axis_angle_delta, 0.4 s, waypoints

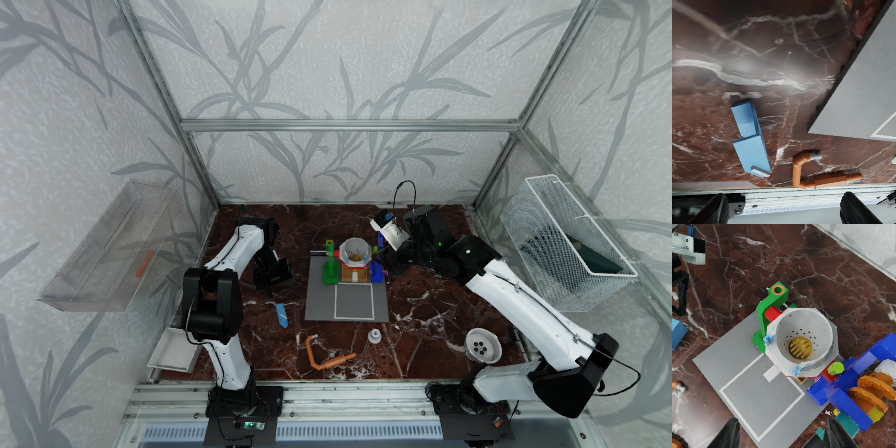R 295 -65 292, 51 49 -71, 70 -71 1, 49. L 275 225 114, -27 -24 -93, 30 -94 16, 62. Camera -111 61 894, 64 -1 -77, -1 -100 0

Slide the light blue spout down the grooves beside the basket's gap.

right position: 0.0 0.0 -0.2; rotation: -0.75 0.63 -0.21 0.3; gripper: 5.0
left position: -0.5 1.7 -2.0; rotation: 0.71 0.61 0.36 16.5
